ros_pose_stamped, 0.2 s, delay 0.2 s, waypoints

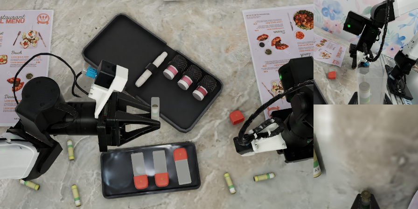R 228 -270 22, -3 0 -100, 98 18 -3, 9. L 235 1 178, -1 -100 -1, -90 0 44, 25. Camera 3 -4 850, 36 0 -93, 0 -100 0
right_pose: {position: {x: 0.2283, y: -0.2704, z: 0.0219}, orientation: {x: -0.638, y: -0.770, z: 0.011, w: 0.011}}
right_gripper: {position: 0.0093}
left_pose: {position: {x: 0.2350, y: 0.0009, z: 0.1779}, orientation: {x: 0.603, y: -0.379, z: 0.369, w: 0.597}}
left_gripper: {position: 0.0251}

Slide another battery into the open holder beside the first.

right_pose: {position: {x: 0.2470, y: -0.2081, z: 0.1304}, orientation: {x: -0.701, y: -0.686, z: -0.142, w: 0.134}}
right_gripper: {position: 0.0000}
left_pose: {position: {x: 0.2349, y: 0.0004, z: 0.1772}, orientation: {x: 0.601, y: -0.379, z: 0.368, w: 0.600}}
left_gripper: {position: 0.0000}
